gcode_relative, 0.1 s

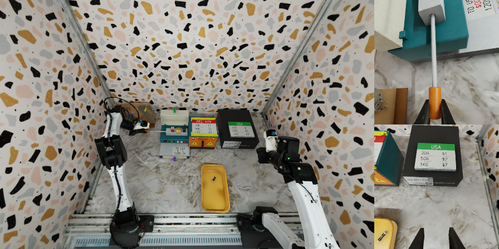R 269 -314 252, 71 0 -70, 0 -100 1, 30. L 488 304 112, 16 -69 -71, -96 6 -27, 14. Camera -100 59 905, 63 -2 -78, -1 -100 2

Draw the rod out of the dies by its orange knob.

T1 G91 G1 X0.0 Y0.0 Z0.0 A0.0 B0.0 C0.0 S30.1
T2 G91 G1 X0.3 Y-0.5 Z-1.5 A-0.2 B0.0 C0.2 S9.8
